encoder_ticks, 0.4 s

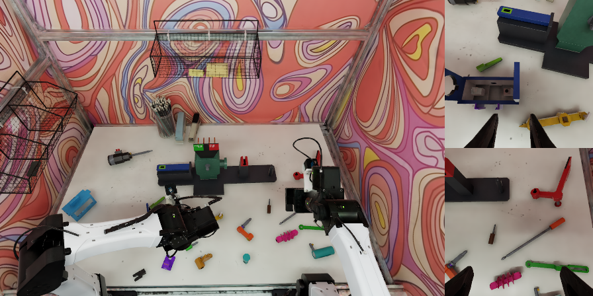R joints 0 53 51 -51 1 -1, 255 -308 183, 61 -1 -79, -1 -100 1, 92. L joints -66 91 63 -54 -45 -78, 229 85 124, 68 20 -71, 27 -96 -1, 34. Camera -129 -56 880, 64 0 -77, -1 -100 0
2052,2648,2623,1473,2058,2042,92,1298,3078,2762,1438,1536,1164,34

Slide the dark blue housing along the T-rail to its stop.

2052,2648,2623,1473,2058,2042,92,1346,3092,2726,1547,1551,1235,34
